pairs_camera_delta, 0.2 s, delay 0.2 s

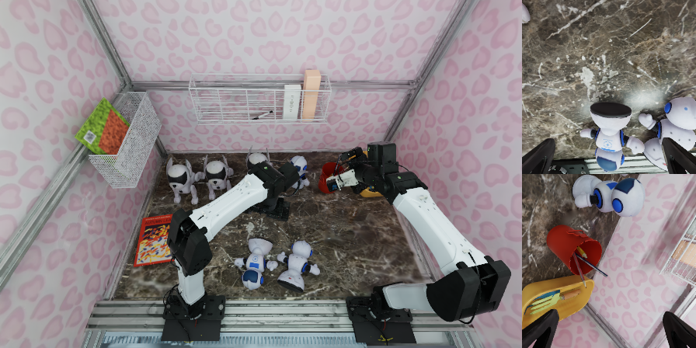R 304 -23 793, -16 -20 97, -41 -88 -25, 96. L 15 138 783, -5 51 86, 98 19 -6, 97. Camera 884, -1 -62 -79

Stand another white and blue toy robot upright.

R: position x=+48 y=+7 z=-30 rotation rx=+3.0 ry=-4.7 rz=+5.1 grip=+1 | L: position x=+55 y=+30 z=-7 rotation rx=-8.1 ry=+1.2 rz=-2.9 grip=+1
